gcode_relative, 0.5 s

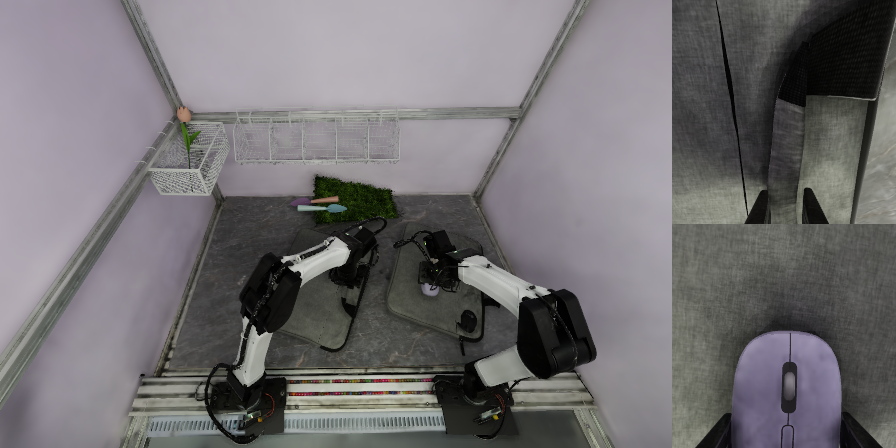R 310 -249 66, 33 -8 -94, -21 -98 1, 57. L 299 29 57, 7 -3 -100, -35 -94 0, 17. Camera -119 72 875, 64 -1 -77, -2 -100 0

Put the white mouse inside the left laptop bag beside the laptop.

T1 G91 G1 X-41.9 Y52.1 Z5.5 A5.2 B-2.4 C-2.9 S16.1
T2 G91 G1 X1.0 Y4.3 Z35.7 A-7.7 B2.9 C-0.2 S0.0
